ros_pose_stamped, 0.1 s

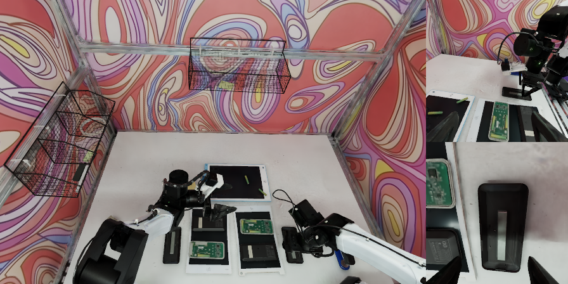R 174 -205 49, 14 8 -99, -6 -99 -9, 74. L 283 27 199, 7 -99 -11, -99 -8 10, 79. Camera -87 114 894, 66 -4 -75, -3 -100 3
right_pose: {position: {x: 0.1740, y: -0.2048, z: 0.0492}, orientation: {x: -0.996, y: 0.032, z: -0.068, w: 0.042}}
right_gripper: {position: 0.0737}
left_pose: {position: {x: 0.2832, y: 0.0272, z: 0.1988}, orientation: {x: 0.568, y: -0.482, z: 0.465, w: 0.478}}
left_gripper: {position: 0.0793}

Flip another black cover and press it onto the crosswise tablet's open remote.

right_pose: {position: {x: 0.1700, y: -0.2053, z: 0.0429}, orientation: {x: -0.997, y: 0.032, z: -0.064, w: 0.040}}
right_gripper: {position: 0.0739}
left_pose: {position: {x: 0.2785, y: 0.0357, z: 0.2168}, orientation: {x: 0.502, y: -0.502, z: 0.494, w: 0.501}}
left_gripper: {position: 0.0797}
